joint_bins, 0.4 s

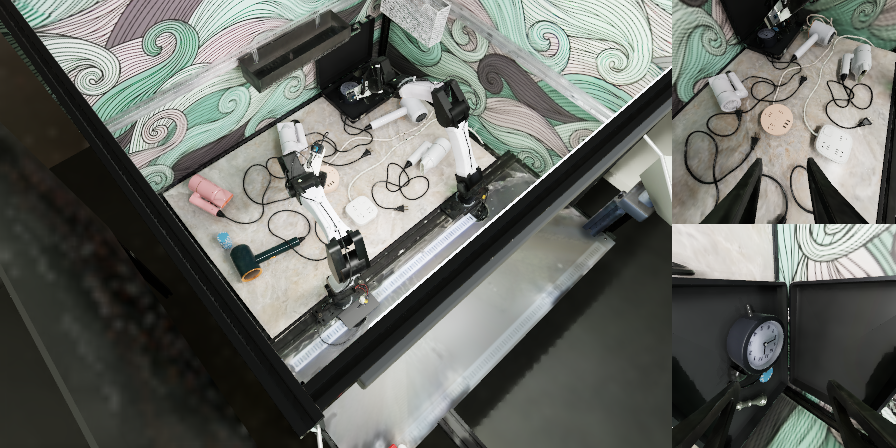R joints 0 127 95 -5 0 -90, 611 -309 116, 81 -1 -59, 59 -1 81, 89. L joints -11 80 71 -46 34 39, 321 140 231, 35 -65 -68, -88 -47 0, 44. Camera -303 601 1401, 34 -30 -89, -64 -77 1

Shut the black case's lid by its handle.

123 114 94 189 120 125 233 128 128 128 128 128 128 122
